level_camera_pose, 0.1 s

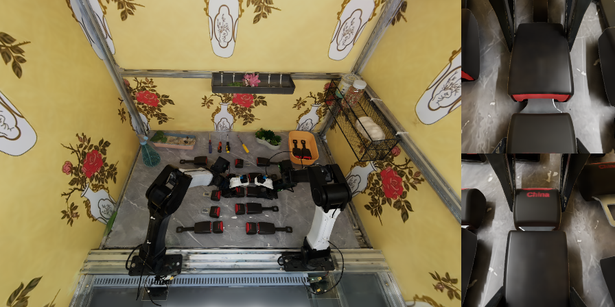R 153 879 458, -79 61 0, 2 2 100, 48. L 52 878 459, 68 73 -2, -1 -1 -100, 51. Camera 899, 1 78 63, 100 -1 0
R538720364421561500502502600048 L513720365568573498499499400051

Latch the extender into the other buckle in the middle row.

R541721365424565501504502600030 L510721364566575498501497400030
